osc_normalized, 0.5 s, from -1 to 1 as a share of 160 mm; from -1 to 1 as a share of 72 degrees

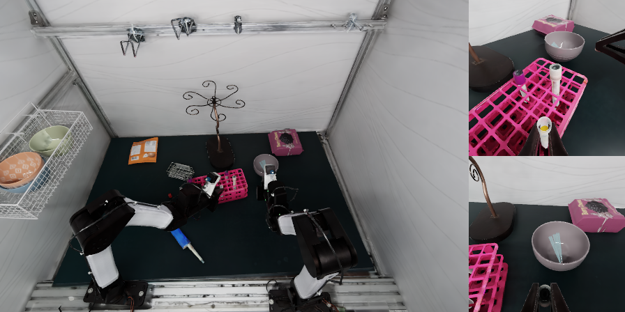R 416 -199 101, 93 17 -34, 18 -98 0, 14. L 367 -15 83, 72 -58 -39, -62 -78 1, 11. Camera -112 -110 876, 64 5 -77, 6 -100 -1

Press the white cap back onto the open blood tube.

[-0.110, 0.288, 0.289, 0.122, 0.077, 0.278, 1.00, 0.000, 0.000, 0.000, 0.000, 0.000, 0.000, 1.00]
